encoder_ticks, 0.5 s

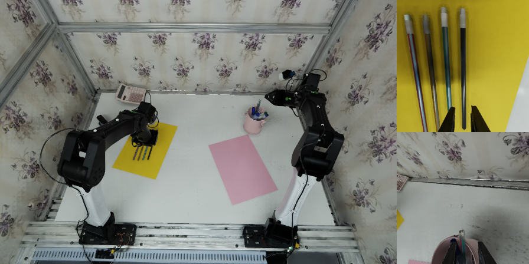R joints -17 125 109 -35 -42 -9, 553 -346 181, 66 51 -56, 32 -86 -40, 22. L joints -17 110 77 -46 -1 -9, 377 196 48, 20 -2 -98, -13 -99 -1, 15. Camera -118 -30 868, 57 0 -82, 1 -100 1
1859,3465,3289,1651,1571,1946,22,1857,3296,2921,1528,2031,1948,15

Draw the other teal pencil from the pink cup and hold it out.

1860,3466,3298,1658,1563,1949,22,1856,3272,2931,1526,2032,1948,16
